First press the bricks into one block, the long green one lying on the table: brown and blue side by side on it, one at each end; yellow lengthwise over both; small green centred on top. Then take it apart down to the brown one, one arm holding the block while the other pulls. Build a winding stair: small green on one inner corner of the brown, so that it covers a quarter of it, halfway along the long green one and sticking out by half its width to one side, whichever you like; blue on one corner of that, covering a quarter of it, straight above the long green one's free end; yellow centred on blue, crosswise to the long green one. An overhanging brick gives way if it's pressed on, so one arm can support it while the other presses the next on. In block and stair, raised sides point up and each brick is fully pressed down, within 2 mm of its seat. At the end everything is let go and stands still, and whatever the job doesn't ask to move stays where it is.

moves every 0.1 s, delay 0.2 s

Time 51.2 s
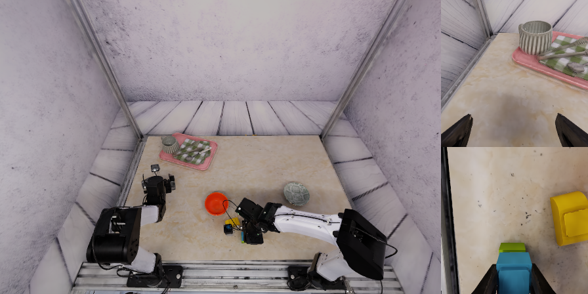C549 R523715311475597499496500600030 L423700375474543587597509525088

R500501498500500501490
R500501498
R500501498
R500501498
R500501498
R500501498
R500501498
R501501497
R501501498
R501500498
R501500498
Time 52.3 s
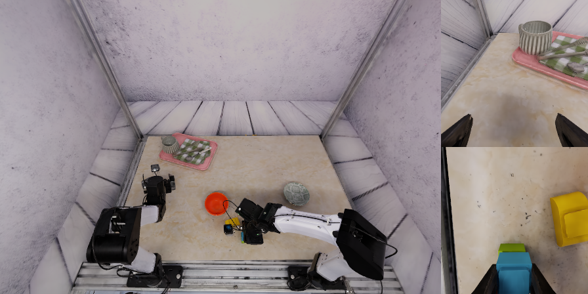C549 R523715311474597500496499600030 L423700375474543587597509525088

hold
hold
hold
hold
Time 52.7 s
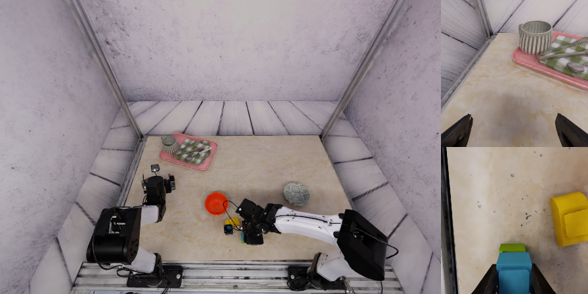C549 R523715310474597500496499600030 L423700375474543587597509525088

R501498499
R501495500499501499490
R501495500
R499495500
R497496501
R496496502
R496497503
R497497503
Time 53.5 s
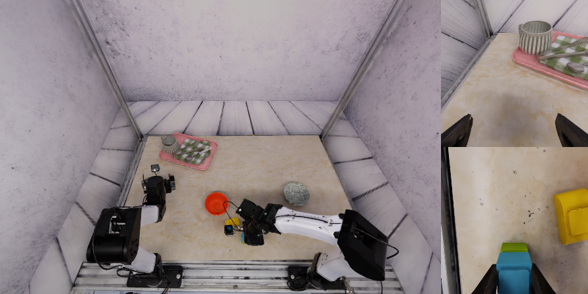C549 R524715310475597499497500600030 L423700375474543587597509525088

R497498503
R497498502
R498499502
R498500502
R499501501
R500502501
R501503500500500500490
R501503500
R500501501
R498499502500500500490
R498499502
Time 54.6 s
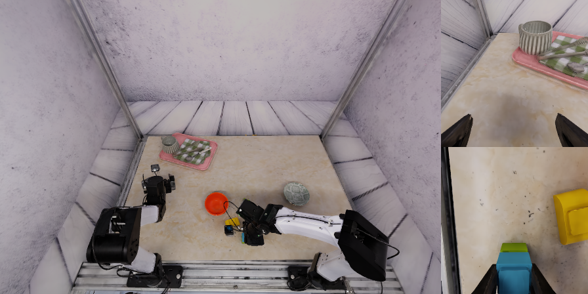C549 R524715310475597499497500600030 L423700375474543587597509525088

R498499502
R498499502
R498499502
R498499502
R498499502
R498499502
R498500502
R498500502
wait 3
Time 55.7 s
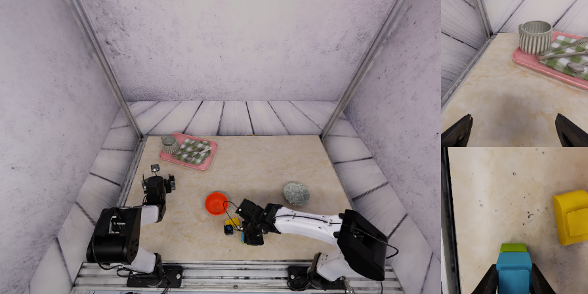C549 R523715310475597499497500600030 L423700375474543587597509525088

hold
R501497499
R503495498499500499490
R501489498
R498484498
R494486498500500501490
R492491498501499502490
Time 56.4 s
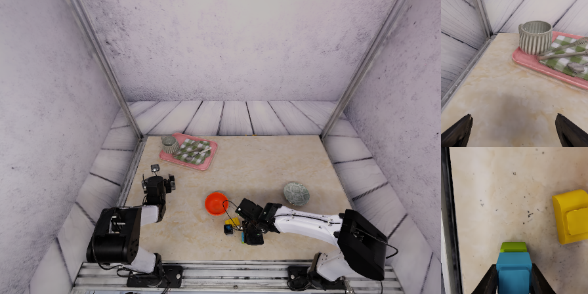C549 R523713310476597499497501600030 L423700375474543587597509525088

R494495497
R499498499
R502500501
R504502501
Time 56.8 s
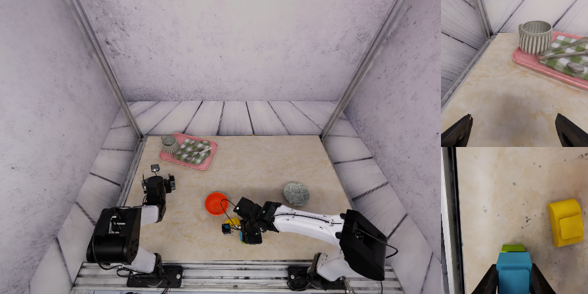C549 R521711310475597499496500600030 L423700375474543587597509525088

R504503500
R505504499
R506506499
R507506499
R507505499
R506504499
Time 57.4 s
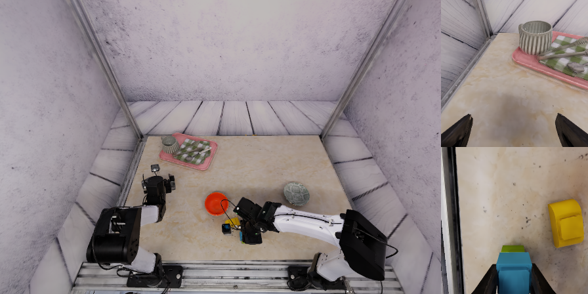C549 R521712310475597499496500600030 L423700375474543587597509525088

R506504499
R505503499
R505502499
R504501499
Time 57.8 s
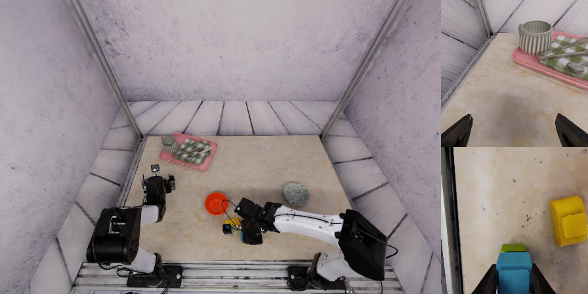C549 R522713310475597499496500600030 L423700375474543587597509525088

R504501499
R503500499
hold
hold
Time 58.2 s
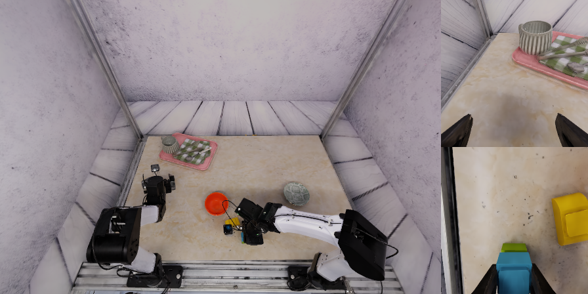C549 R523714310475597499496500600030 L423700375474543587597509525088

hold
hold
hold
hold
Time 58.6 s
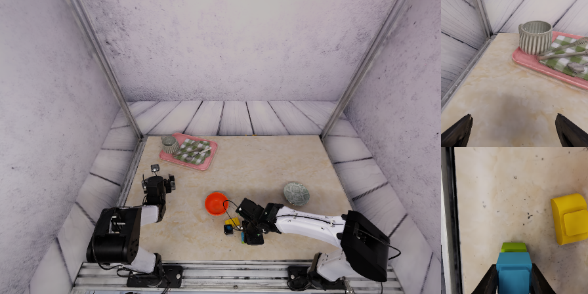C549 R523713310474597499496500600030 L423700375474543587597509525088

R501502500500502500490
R501504501
R501504501
R500503501
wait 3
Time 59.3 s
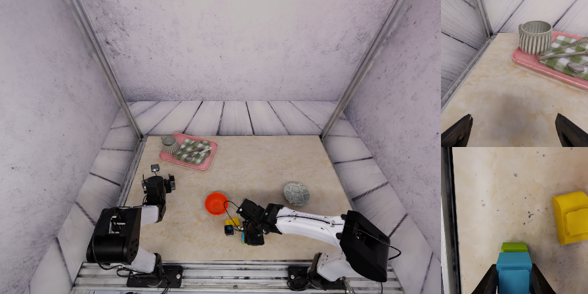C549 R523714310474596499496499600030 L423700375474543587597509525088

R500501501
R501502500
R501503500
R502504499499501498490
R502504499
R503504499
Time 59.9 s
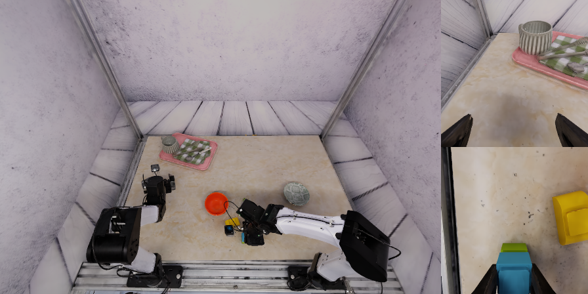C549 R523715310474596500496499600030 L423700375474543587597509525088

R504505499499501497490
R504505499499501497490
R504505499499501497490
R502503500499500498490
R499501501500500499490
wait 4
R506506498499501496490
R513510494497501493490
R525517489495501487490
R537524484493501481490
R537524484493501482490
R536525483493500480490
R535527482492500478490
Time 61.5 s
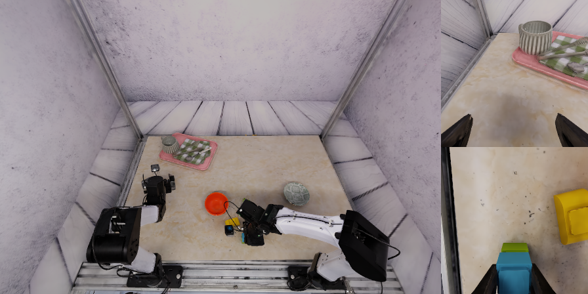C549 R524715309474597499497500600030 L423700375474543587597509525088

R540529480492500481490
R546531479492501485490
R546530480493501483490
R544529480492501479490
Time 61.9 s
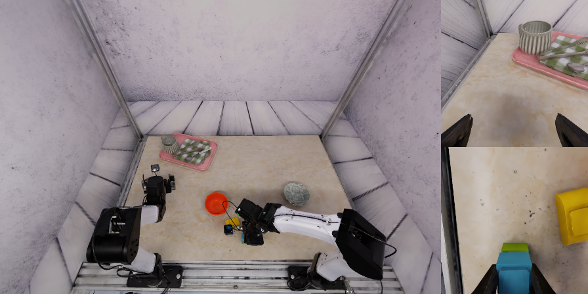C549 R524715310475597499497501600030 L423700375474543587597509525088

R535525483493500481490
R528520487495500485490
R522518490496500489490
R517515493497500491490
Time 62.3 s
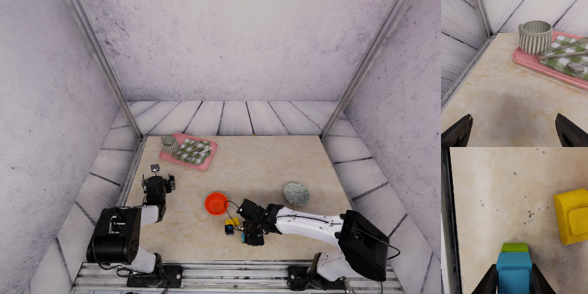C549 R523715310474596499498501600030 L423700375474543587597509525088

R516515493497500492490
R507509496499500496490
R498503501501500500490
R499503501
R501504501
R501504501
R501504501
R502504501
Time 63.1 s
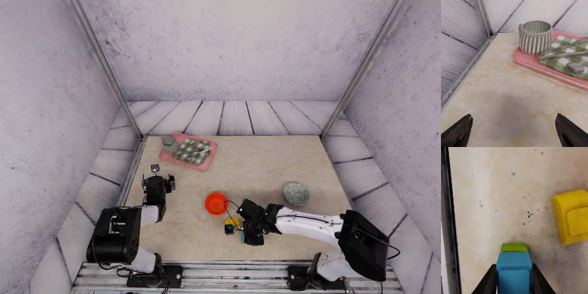C549 R523715310473596499498500600030 L423700375474543587597509525088

R501504500
R501503500
R502503500
R502503501
R502503500
R501503500
R502503500
R502503500
R509507496498501495490
R517512492497502490490
R532520485494502483490
R546528479492501477490
R545526479492500476490
R545527478491500474490
R550529475490500477490
